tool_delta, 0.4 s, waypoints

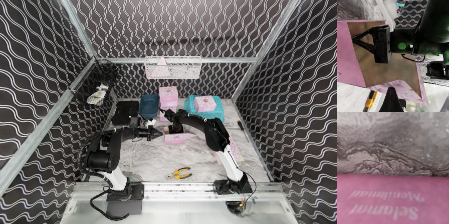R 49 784 410, -5 100 -2, 99 5 9, 0. L -48 673 359, 98 21 4, 20 -98 2, 0. Camera 799, 0 78 63, 100 0 0

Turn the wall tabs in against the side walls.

R500500505500499501500 L497503509501501500500
